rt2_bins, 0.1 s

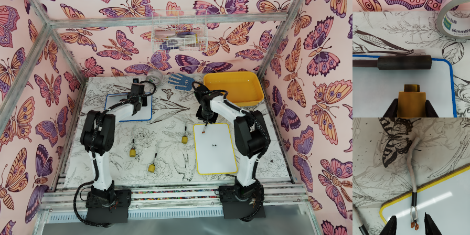R 368 -181 70, 19 -9 -98, -44 -90 0, 33. L 524 192 74, 72 10 -68, 7 -99 -8, 31. Camera -150 -9 974, 51 -1 -86, -4 -100 -1

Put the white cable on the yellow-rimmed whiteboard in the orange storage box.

0 128 128 128 128 128 128 162 129 129 126 128 128 129 255
